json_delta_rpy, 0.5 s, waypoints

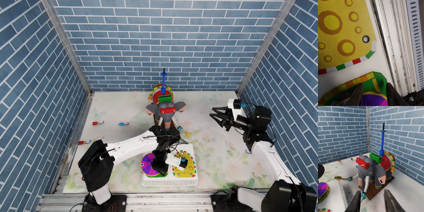R 324 -207 301, 51 86 -5, 86 -51 0, 34. L 123 26 107, -30 -17 -94, -92 29 25, 36. Camera -123 63 882, 64 -2 -77, -1 -100 1

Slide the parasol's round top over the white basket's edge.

{"right": {"position": {"x": 0.0, "y": 0.0, "z": 0.1}, "rotation": {"roll": 0.0, "pitch": -0.1, "yaw": 0.1}, "grip": 0.38}, "left": {"position": {"x": 4.2, "y": 26.8, "z": 7.8}, "rotation": {"roll": 4.9, "pitch": 1.7, "yaw": 3.1}}}
